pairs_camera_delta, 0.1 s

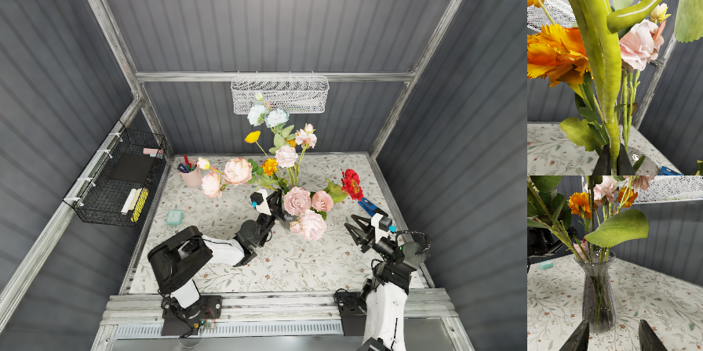R 300 158 732, -70 -57 42, 71 -55 44, 41. L 54 61 763, 42 -83 36, 80 15 -58, 4. Camera 894, 0 -63 -78

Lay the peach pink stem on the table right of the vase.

R: position x=+3 y=-9 z=-4 rotation rx=+0.2 ry=+0.8 rz=-0.6 grip=-1 | L: position x=-8 y=-18 z=-21 rotation rx=+0.8 ry=+1.4 rz=+2.7 grip=-3
